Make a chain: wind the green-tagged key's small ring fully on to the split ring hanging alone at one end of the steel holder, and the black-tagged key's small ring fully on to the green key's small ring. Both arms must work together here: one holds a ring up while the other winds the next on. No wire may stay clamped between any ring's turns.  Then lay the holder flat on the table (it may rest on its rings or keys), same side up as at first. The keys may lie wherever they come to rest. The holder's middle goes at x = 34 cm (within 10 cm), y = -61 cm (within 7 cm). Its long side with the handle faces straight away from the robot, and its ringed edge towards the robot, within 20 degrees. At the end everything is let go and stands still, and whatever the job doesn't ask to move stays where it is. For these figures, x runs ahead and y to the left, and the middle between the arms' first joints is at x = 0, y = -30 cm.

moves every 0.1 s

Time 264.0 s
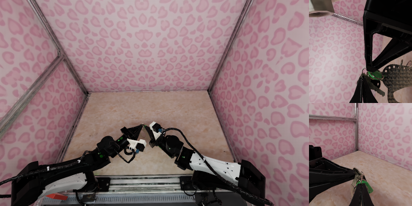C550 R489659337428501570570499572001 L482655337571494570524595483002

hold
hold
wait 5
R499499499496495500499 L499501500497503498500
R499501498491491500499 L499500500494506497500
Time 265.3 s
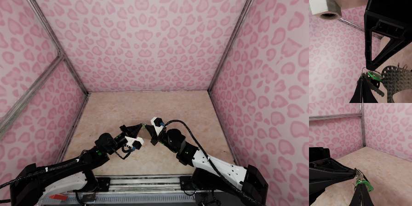C550 R489657337421510560561512579001 L481653337577494563530591472002

R498500476479482502499 L502495481487512494500
R498499474478482502499 L501494480487512494500
R498501472478482503499 L501495479488513497500
R498502472477482503499 L502496479489514500500
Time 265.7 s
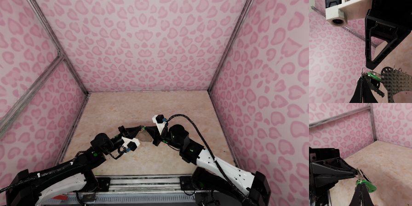C550 R489654331413515547549529582001 L481650332583494555533585460002

R498503472478483503499 L502496479490515502500
R497503473480484503499 L502496480491515503500
R497504475483485502499 L502498481492514503500
R497507479487487501499 L503500484494511503500
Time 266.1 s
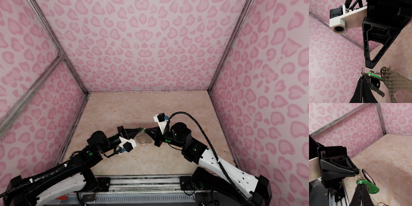C550 R489652327409517537541543580001 L481649329589498546528582451002

R497507480488488500499 L503500486494509503500
R497505479489488501499 L502498486495509502500
R497503478489487502499 L502496485495510502500
R497502477488486502499 L502495484495511502500
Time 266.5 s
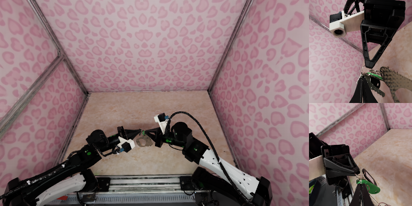C550 R489652324407518532537551578001 L481648327591500541524580445002

R497502479489487502499 L502495485495510502500
R496504481492488501499 L501497487496508501500
R496505483494489500499 L501498489497507501500
R496506484495490499499 L502499491498506501500
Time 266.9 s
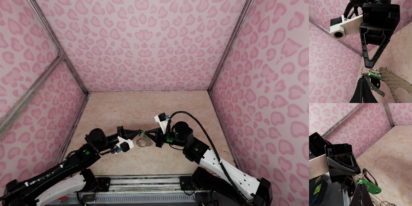C550 R489651323406517529533556576001 L481648326593501537522579442002

R497506485496491499499 L502499492499505501500
R497506486497491499499 L502499492499505501500
R497506486497491499499 L502499492499504501500
R496505487498492499499 L501498493500503501500
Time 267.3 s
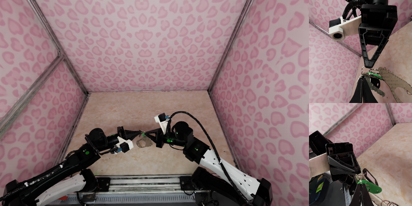C550 R489651322405518526532557576001 L481648325594503535520578441002

R496504489498493499499 L501498495
R497504491499494499499 L501497497
R497504493499495499499 L502497498
R498503495499497499499 L501497499
